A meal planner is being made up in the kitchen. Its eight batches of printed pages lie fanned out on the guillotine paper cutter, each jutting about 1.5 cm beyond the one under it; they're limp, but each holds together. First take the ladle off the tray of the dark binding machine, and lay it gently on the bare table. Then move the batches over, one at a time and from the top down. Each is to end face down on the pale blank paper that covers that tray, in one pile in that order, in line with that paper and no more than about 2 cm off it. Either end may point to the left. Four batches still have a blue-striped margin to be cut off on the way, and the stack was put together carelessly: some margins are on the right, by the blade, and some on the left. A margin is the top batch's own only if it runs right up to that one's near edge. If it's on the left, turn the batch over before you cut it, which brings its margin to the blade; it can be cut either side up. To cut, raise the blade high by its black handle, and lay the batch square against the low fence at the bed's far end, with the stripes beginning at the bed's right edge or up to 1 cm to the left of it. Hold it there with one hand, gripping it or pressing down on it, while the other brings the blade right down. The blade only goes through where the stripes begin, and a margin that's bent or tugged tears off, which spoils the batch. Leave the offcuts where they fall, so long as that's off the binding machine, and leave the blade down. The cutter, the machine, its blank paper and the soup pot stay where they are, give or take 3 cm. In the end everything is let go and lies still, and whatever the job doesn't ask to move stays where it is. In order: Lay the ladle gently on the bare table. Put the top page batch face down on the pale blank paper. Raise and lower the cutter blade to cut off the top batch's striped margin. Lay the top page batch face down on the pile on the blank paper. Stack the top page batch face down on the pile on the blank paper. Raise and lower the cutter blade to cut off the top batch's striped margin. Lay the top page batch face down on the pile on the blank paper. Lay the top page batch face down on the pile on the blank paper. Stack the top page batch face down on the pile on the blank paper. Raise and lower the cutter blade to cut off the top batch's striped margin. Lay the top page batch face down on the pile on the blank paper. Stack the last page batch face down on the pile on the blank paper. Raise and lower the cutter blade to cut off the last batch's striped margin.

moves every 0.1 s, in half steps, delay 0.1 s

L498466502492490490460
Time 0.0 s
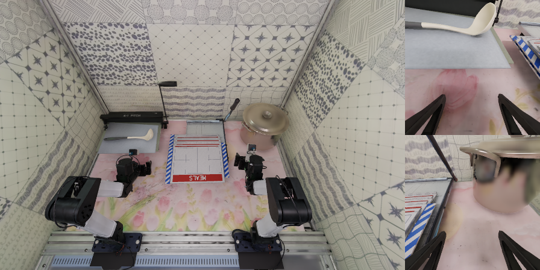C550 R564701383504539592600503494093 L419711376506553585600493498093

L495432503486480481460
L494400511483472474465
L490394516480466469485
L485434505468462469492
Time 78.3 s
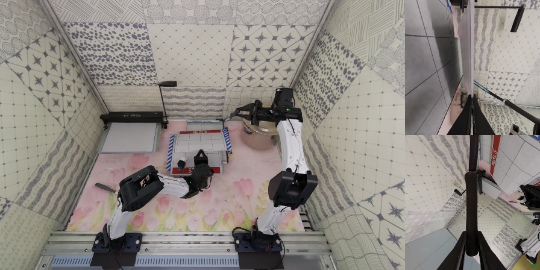C550 R540628394419534547480560423022 L502688381500511599496401511002

R502460560483514511500 L517542538485502501498
R502468547488512510500 L515546544483502503498
R502482529492510507500 L512548548483502503498
R503492515497506504500 L511546545483502503498
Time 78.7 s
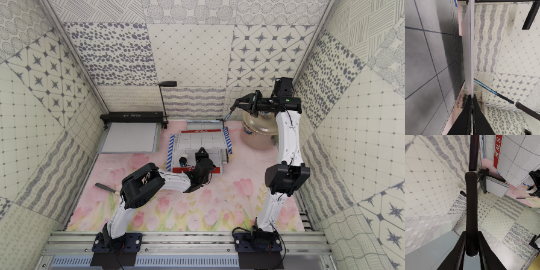C550 R540624400420535548475554420022 L503692387500517598496402517002

R501492515500506502500 L512544539483502503498
R503492515 L513538527487502501498
R503492515 L512534523487502501498
R501494513 L510532520489502502498
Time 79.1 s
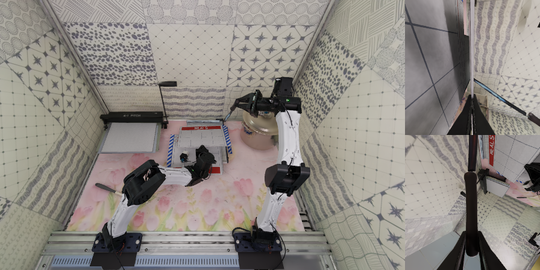C550 R540624400420535549474553419022 L503695392500524597497403524002

R502494511 L510528522489502502498
R502496509 L508524518492502500498
R503498507 L508524518490500500498
R503498507 L508524518490500500498
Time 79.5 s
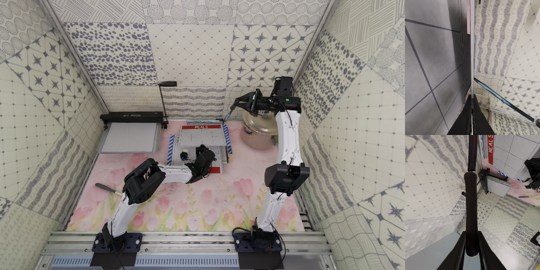C550 R540623401421535550472552419022 L503697394501528596497404528002

R503498505 L508524520487500501498
R501500504 L507524516489500502498
R501500504 L506524509493500503498
R501500504 L507524506
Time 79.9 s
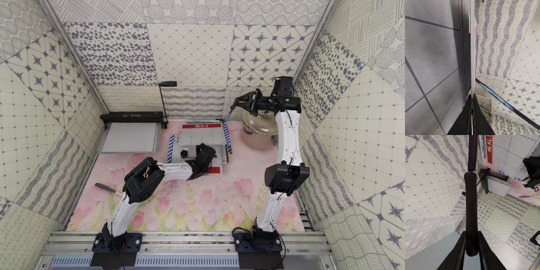C550 R540623401421535550471552419022 L503697397501532595497405532002

L507524504
L507520504
L507516506
L505512503
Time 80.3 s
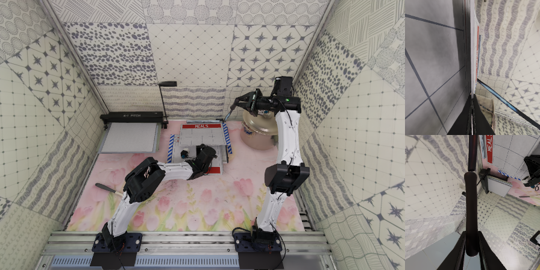C550 R540623401421534550471552419022 L504699397501533594498406533002

L504504503
hold
L502496502
hold
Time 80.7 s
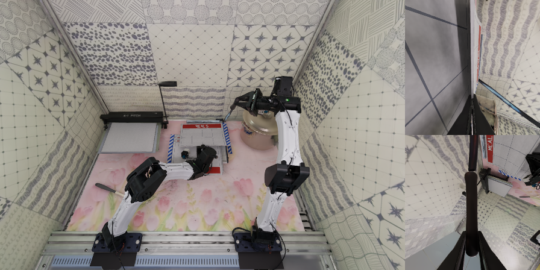C550 R540623402421534550472552420022 L504700397501533594498406533002

hold
hold
hold
hold
hold
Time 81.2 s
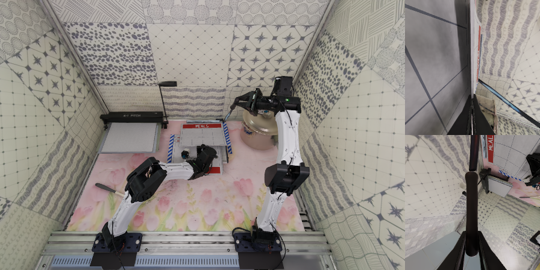C550 R540623402421534550472553420022 L504700397501533594498406533002

R501516478507494497500
R501530455513490495500
R500548433519488490500
R500556424519486486500
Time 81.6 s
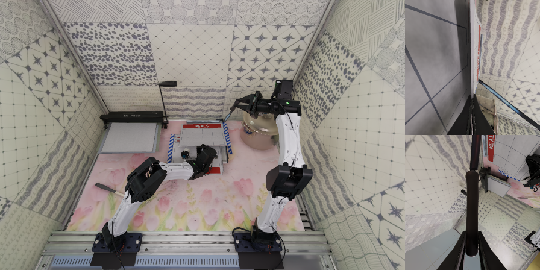C550 R540626397419531549476559423022 L504700397501533594498406533002

R500552433519488486500
R499554434519488486500
R498560430520488484500
R499564428522488484500
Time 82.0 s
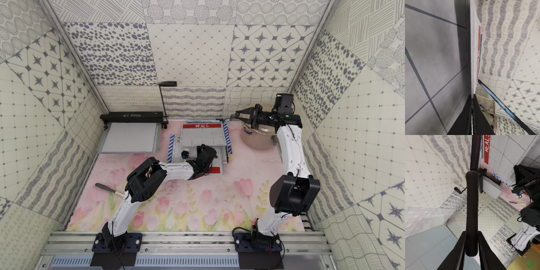C550 R540635387417530548484568429022 L504700397501533594498406533002

R498568430522488482500
R498572430524488483500
R500572433522488482500
R499574436524488483500
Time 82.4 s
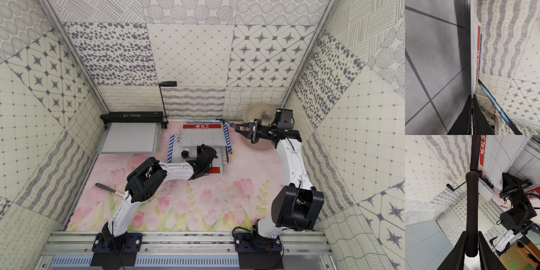C550 R540645377417530547493578438022 L504700397501534594499406534002

R499578436523488480500
R499578438525490481500
R500580443525492481500
R499580447525492481500
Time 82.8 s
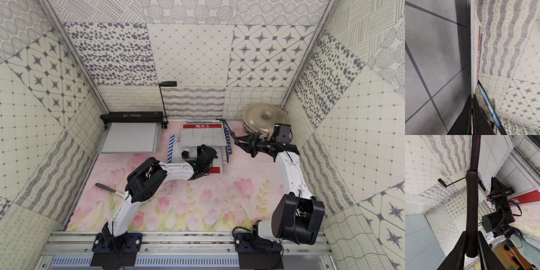C550 R540657369417530546502586448022 L504700397501533594497406533002

R498578451524492483500
R499578455522494482500
R499580457524494483500
R498578459524494483500
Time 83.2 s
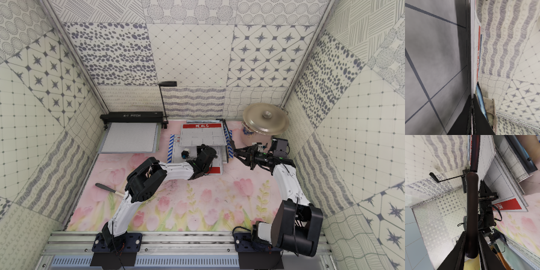C550 R540671362417531547511591460022 L504700397501533594497406533002

R500580463524496485500
R501580467524496485500
R500578469524498485500
R501576474524498485500
